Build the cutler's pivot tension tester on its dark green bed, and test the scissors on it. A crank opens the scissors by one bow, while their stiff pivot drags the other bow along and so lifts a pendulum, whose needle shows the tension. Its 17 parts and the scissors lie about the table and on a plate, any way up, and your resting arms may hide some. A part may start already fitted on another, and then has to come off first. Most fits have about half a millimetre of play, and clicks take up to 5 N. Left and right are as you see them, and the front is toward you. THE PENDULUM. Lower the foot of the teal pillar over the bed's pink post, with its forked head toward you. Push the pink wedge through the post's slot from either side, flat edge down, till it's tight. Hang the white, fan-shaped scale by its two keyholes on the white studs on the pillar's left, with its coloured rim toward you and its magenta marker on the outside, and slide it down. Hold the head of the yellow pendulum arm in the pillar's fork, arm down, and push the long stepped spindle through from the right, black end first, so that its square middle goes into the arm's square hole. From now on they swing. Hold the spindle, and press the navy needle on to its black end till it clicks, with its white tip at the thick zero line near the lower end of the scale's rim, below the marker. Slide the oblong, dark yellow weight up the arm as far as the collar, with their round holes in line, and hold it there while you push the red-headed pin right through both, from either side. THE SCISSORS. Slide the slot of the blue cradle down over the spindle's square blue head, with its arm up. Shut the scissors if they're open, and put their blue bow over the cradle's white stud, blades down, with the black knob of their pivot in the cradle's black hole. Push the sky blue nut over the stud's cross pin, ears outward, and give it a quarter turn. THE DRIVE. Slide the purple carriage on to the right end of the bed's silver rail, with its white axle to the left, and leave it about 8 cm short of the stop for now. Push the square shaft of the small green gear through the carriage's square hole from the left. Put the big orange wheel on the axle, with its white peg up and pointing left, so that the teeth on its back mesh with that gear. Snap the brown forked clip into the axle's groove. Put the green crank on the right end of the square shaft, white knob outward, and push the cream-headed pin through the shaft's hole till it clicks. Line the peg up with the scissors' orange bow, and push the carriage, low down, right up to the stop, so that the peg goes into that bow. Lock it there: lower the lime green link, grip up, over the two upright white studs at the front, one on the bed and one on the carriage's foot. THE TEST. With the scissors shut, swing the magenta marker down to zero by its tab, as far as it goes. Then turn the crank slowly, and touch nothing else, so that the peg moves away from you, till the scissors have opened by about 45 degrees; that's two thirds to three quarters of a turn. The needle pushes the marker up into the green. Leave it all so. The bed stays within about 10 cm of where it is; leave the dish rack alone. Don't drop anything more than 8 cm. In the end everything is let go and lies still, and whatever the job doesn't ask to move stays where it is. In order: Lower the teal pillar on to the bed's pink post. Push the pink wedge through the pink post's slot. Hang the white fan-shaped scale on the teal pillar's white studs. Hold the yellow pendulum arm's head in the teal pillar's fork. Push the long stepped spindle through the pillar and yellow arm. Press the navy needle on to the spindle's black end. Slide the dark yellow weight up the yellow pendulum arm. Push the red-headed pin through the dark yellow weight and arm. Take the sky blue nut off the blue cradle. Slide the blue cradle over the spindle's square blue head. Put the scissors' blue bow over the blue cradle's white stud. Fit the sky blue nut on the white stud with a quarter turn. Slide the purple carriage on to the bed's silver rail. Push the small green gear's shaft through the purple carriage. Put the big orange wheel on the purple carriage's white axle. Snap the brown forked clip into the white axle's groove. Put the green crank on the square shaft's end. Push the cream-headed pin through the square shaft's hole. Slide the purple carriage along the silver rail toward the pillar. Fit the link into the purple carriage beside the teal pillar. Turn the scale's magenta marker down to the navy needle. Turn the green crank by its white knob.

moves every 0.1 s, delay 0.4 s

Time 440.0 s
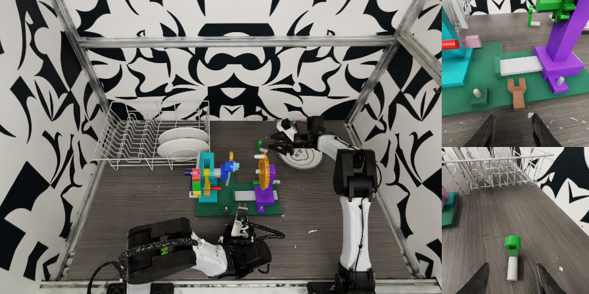C551 R556704425411536527529500596050 L522710342512541591599500487038

L501506495502491499500
L506508500503492498500
L507510507502494499500
L502510516502496499500
L502509522
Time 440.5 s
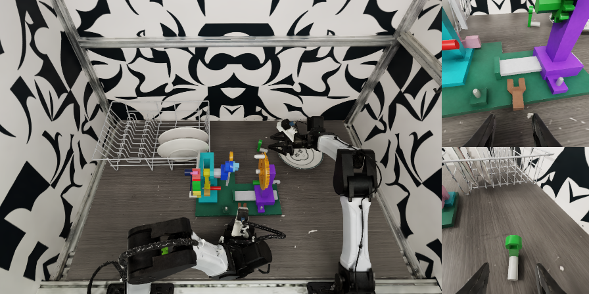C551 R556704425411536527529500596050 L523710342511540591599500488038

L498509526501497499500
L496510526
L499508517
L502505509
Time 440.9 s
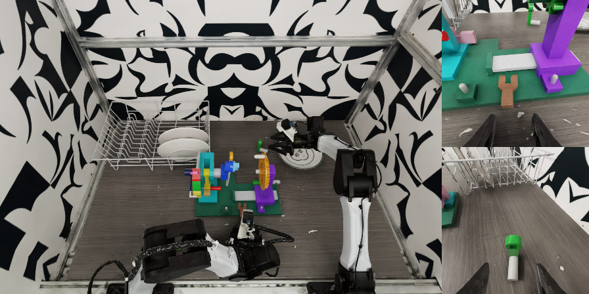C551 R556704425411536527529500596050 L526714343507539592600500492038

L502505502
L501505501
L500506501
L499506500
